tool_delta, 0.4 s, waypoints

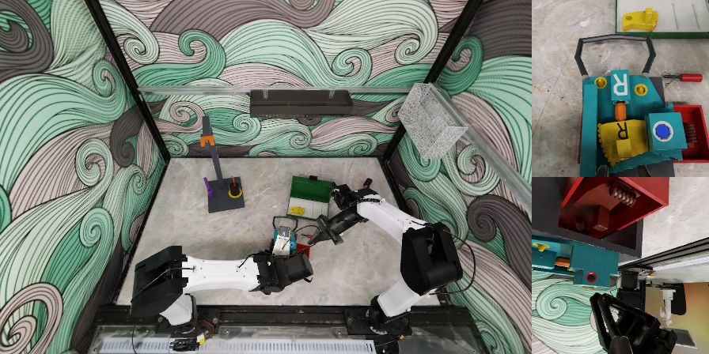R 151 744 336, -75 60 -29, 41 8 -91, 0. L 52 769 318, 16 66 73, 98 0 -21, 20. Camera 879, 0 77 64, 100 0 0

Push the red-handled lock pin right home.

R501504501488507456500 L513481495470505522499
